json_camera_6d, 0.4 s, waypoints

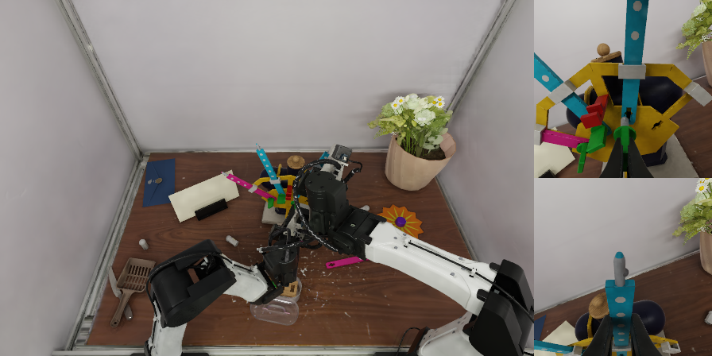R 131 -23 764, 9 -59 80, 93 33 14, 18. L 74 88 848, 16 -78 60, 95 29 12, 6. Camera 885, -2 -65 -76
{"right": {"position": [0.131, -0.023, 0.764], "rotation": [0.347, -0.736, -0.581, 0.934, 0.330, 0.140], "gripper": 0.018}, "left": {"position": [0.074, 0.088, 0.848], "rotation": [0.268, -0.554, -0.788, 0.949, 0.291, 0.119], "gripper": 0.006}}

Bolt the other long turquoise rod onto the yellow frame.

{"right": {"position": [0.126, -0.018, 0.771], "rotation": [0.327, -0.760, -0.562, 0.942, 0.310, 0.129], "gripper": 0.000}, "left": {"position": [0.078, 0.094, 0.858], "rotation": [0.286, -0.561, -0.777, 0.943, 0.311, 0.123], "gripper": 0.000}}
